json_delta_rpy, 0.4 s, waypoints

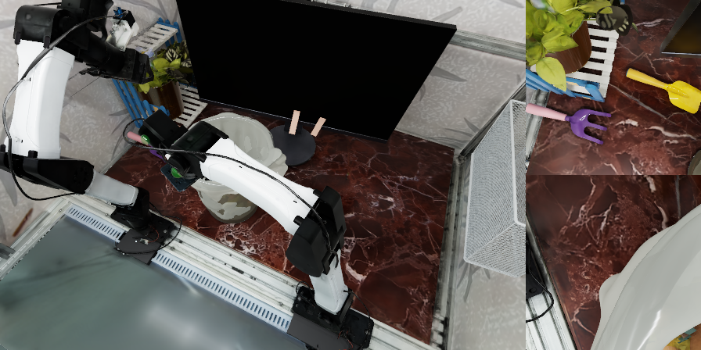R 106 148 246, 28 44 -85, 92 -36 12, 11. L 234 355 379, 59 13 -80, 20 -98 -1, 69. Camera -172 -191 811, 51 25 -82, 43 -90 0

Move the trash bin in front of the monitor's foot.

{"right": {"position": {"x": -0.6, "y": -4.4, "z": -5.0}, "rotation": {"roll": -1.5, "pitch": 0.0, "yaw": 0.0}, "grip": 0.04}, "left": {"position": {"x": -0.1, "y": -0.2, "z": -0.2}, "rotation": {"roll": -0.1, "pitch": 0.1, "yaw": 0.0}, "grip": 0.75}}
